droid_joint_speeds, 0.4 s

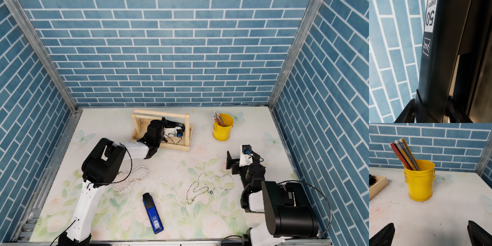R joints -4 88 11 66 -6 -5, 362 -309 109, 98 5 -19, 6 -100 6, 93. L joints -29 139 88 31 -20 86, 583 39 57, 93 -14 -33, -32 9 -94, 40. Camera -123 -66 884, 65 -1 -76, -1 -100 0

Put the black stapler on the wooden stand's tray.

[0.00, 0.00, 0.00, 0.00, 0.00, 0.00, 0.00, 0.00, 0.01, -0.01, 0.03, 0.00, 0.01, 1.00]
